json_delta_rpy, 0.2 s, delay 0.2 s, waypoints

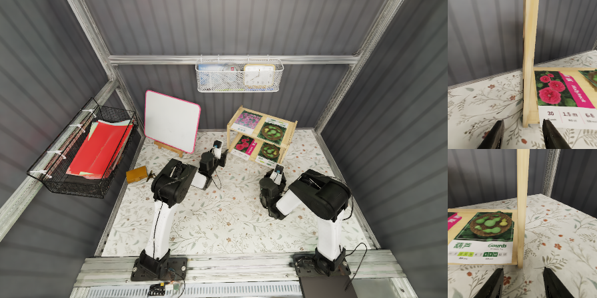R 378 -215 65, 85 -48 -19, -49 -87 3, 41. L 525 56 79, 88 -46 -15, -46 -89 0, 41. Camera -50 59 795, 63 -1 -78, -2 -100 -1

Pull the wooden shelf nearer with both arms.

{"right": {"position": {"x": 25.0, "y": -8.6, "z": -0.1}, "rotation": {"roll": 0.6, "pitch": -0.9, "yaw": 2.2}, "grip": 0.44}, "left": {"position": {"x": 17.8, "y": -12.0, "z": -9.8}, "rotation": {"roll": 1.1, "pitch": 2.5, "yaw": 1.4}, "grip": 0.39}}
